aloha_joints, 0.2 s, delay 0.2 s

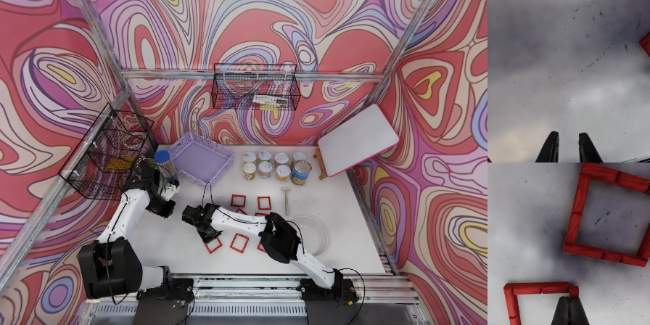R joints 68 139 118 -65 7 30, 205 142 26, 15 3 -99, 59 -80 6, 0. L joints 8 80 62 -63 5 29, 261 325 122, 15 -6 -99, -36 -93 0, 19. Camera -101 17 896, 63 0 -78, 0 -100 1
[0.133, 1.404, 1.074, -1.103, 0.081, 0.503, 0.20, 1.186, 2.427, 2.066, -1.128, 0.116, 0.530, 0.00]

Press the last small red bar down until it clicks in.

[0.133, 1.404, 1.074, -1.103, 0.081, 0.503, 0.20, 1.185, 2.484, 2.022, -1.107, 0.099, 0.529, 0.00]
